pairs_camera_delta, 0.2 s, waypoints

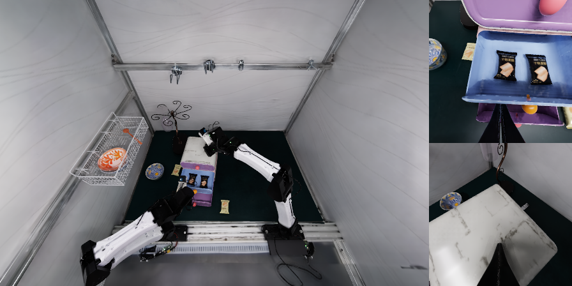R -50 25 838, -53 4 85, 69 -55 46, 0. L -158 268 786, 7 -10 99, 100 6 -6, 0. Camera 903, 0 -64 -77

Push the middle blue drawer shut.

R: position x=+0 y=+5 z=+7 rotation rx=-0.7 ry=+0.8 rz=-0.4 | L: position x=+17 y=-36 z=+16 rotation rx=+9.9 ry=+3.6 rz=+1.8
